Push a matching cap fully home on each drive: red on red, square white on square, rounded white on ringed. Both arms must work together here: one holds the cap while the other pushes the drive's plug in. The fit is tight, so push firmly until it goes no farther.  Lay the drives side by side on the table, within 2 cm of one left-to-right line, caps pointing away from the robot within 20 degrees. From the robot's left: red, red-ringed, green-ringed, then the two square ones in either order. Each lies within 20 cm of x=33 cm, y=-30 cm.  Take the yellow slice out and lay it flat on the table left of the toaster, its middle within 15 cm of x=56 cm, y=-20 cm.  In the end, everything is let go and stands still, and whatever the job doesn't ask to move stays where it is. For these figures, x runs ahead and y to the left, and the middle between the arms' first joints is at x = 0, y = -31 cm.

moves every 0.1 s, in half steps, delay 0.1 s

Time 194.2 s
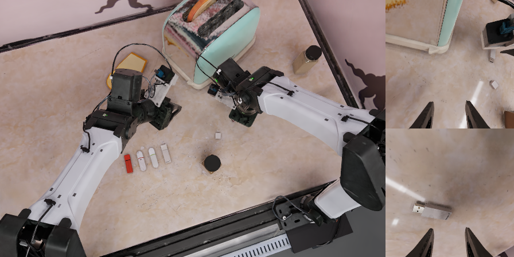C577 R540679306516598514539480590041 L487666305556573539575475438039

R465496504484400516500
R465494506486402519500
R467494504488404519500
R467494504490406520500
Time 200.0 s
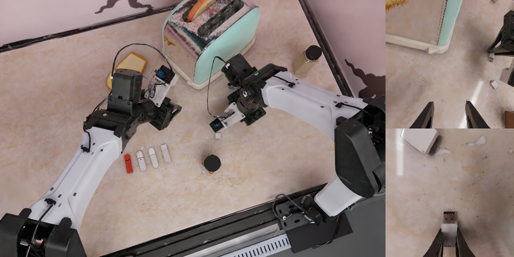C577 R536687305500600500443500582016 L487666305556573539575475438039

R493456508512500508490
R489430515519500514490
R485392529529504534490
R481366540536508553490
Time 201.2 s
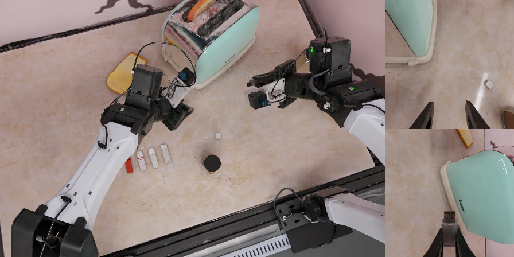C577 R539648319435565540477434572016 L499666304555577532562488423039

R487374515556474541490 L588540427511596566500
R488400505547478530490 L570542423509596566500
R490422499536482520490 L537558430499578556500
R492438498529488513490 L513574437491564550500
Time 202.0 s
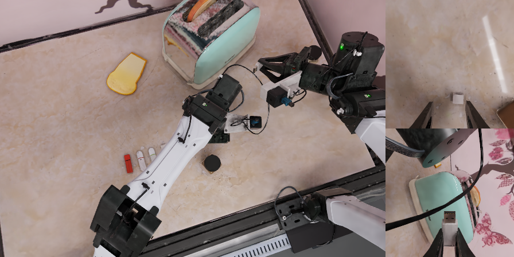C577 R538634321419540544487416552016 L522678290531595506498507400039

R500464500515496505490 L485510489493504508500
R500474500511498504490 L487510489496504507500
R499490502 L487510489494502506500
L488510490494502506500
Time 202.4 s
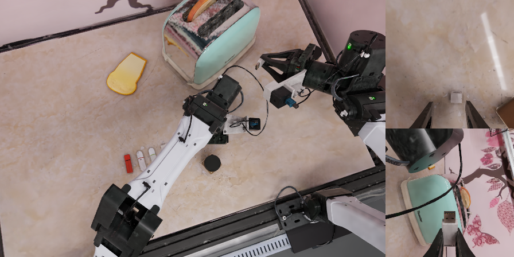C577 R538629321418534545488412546016 L521679289529595505496506400039

L488510490494502505500
L491508495
L494504498
L496502501
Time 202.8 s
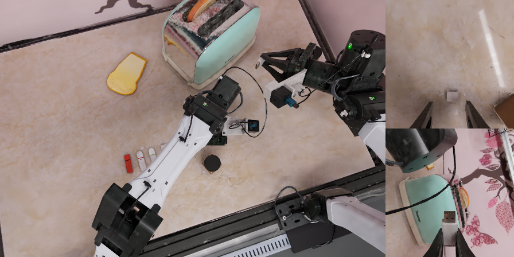C577 R538629322417534545488411545016 L520680288528596502495504400039

hold
hold
hold
hold
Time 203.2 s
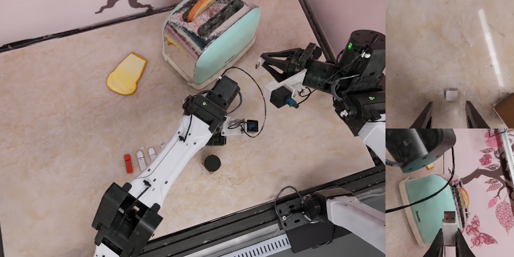C577 R538629322417534545488411545016 L519680288527596502495503400039

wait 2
L499504502
L499508504500498500500
L497512503
L494516505497496501500
L493524502497496503500
L494532498494498505500
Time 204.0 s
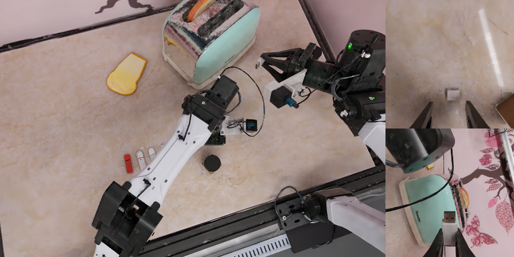C577 R538629322417534545488411545016 L519681288527596502496503400039

L497532497494498505500
L497528497495498503500
L499516497
L500506500
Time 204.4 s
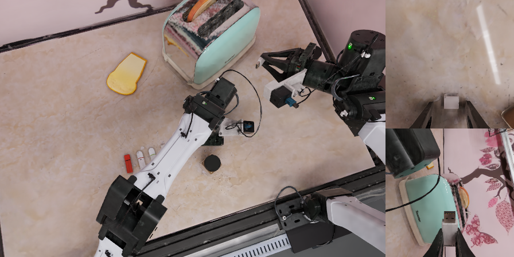C577 R538629322418534546489411545016 L518686287524597498496499400039

hold
hold
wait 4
L500504500500500500466
L500506500500500500466
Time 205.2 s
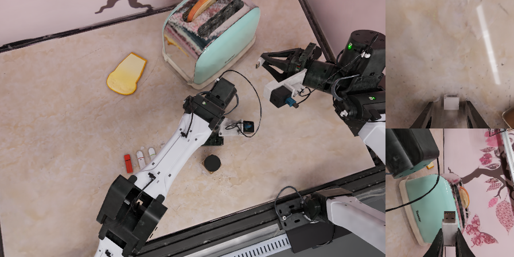C577 R538629322418534546489412545016 L518686288525597499496500400031

L500506494497500501483
L499506496497500501490
L501490498502500501490
L504472501505500497490
L506438506511500493490
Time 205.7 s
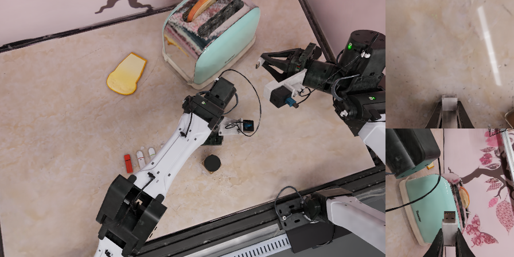C577 R538629322418534546489412545016 L518686288525597499497500400016

L509404511517498486490
L506380521519480474490
L506360529521460460490
L496370534513438445490
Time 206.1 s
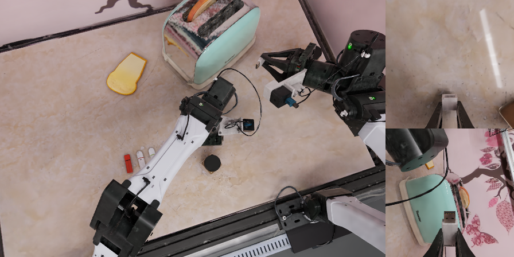C577 R538629322418534546489412545016 L517681289529596504502503400016

L490388539504422432490
L486410538495414423490
L489418536489412415490
R486502498502494501490 L491410537485416407490
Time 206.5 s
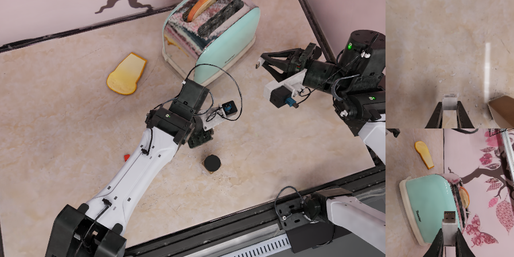C577 R538629322418534546489412545016 L510673290546587518541496409016

R472506495505488504490 L491396537485418401490
R436512484516474509490 L484382537482424396490
R401516473525458514490 L480374531479432393490
R375520459531446520490 L473368521476442390490
